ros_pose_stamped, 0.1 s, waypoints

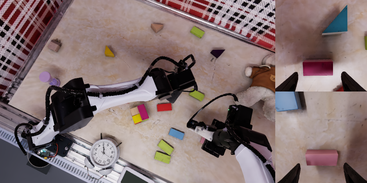R 270 -276 41, 0 1 -100, 100 -6 0, 75. L 388 -42 45, 35 -7 -93, -21 -98 -1, 75. Camera 162 -9 766, 21 9 -97, 42 -91 1
right_pose: {position: {x: 0.2705, y: -0.2760, z: 0.0406}, orientation: {x: -0.728, y: -0.686, z: -0.001, w: 0.003}}
right_gripper: {position: 0.0755}
left_pose: {position: {x: 0.3884, y: -0.0418, z: 0.0447}, orientation: {x: 0.978, y: -0.104, z: 0.180, w: 0.016}}
left_gripper: {position: 0.0749}

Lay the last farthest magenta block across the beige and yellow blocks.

right_pose: {position: {x: 0.2706, y: -0.2760, z: 0.0413}, orientation: {x: -0.728, y: -0.686, z: -0.002, w: 0.004}}
left_pose: {position: {x: 0.3898, y: -0.0408, z: 0.0414}, orientation: {x: 0.978, y: -0.099, z: 0.183, w: 0.016}}
left_gripper: {position: 0.0741}
